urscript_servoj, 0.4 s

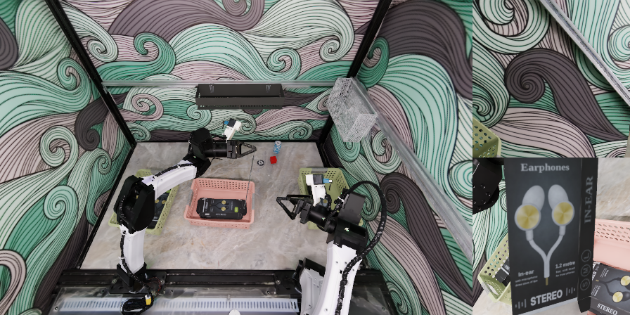R joints -26 41 51 -60 -73 -4, 188 -219 304, 60 77 -21, 48 -56 -68, 80. L joints -33 118 94 35 59 -59, 370 -122 341, -7 -99 10, -64 12 76, 58. Camera -133 -66 883, 65 1 -76, 0 -100 -1
servoj([-0.4598, 0.7204, 0.8974, -1.0394, -1.2741, -0.0699]) # right
rq_move(37) # right
servoj([-0.5815, 2.0574, 1.6366, 0.6094, 1.0363, -1.0374]) # left
rq_move(99) # left

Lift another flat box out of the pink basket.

servoj([-0.4602, 0.7327, 0.9056, -1.0252, -1.2884, -0.0797]) # right
servoj([-0.5851, 2.0631, 1.6294, 0.6446, 1.0395, -1.0321]) # left
rq_move(118) # left
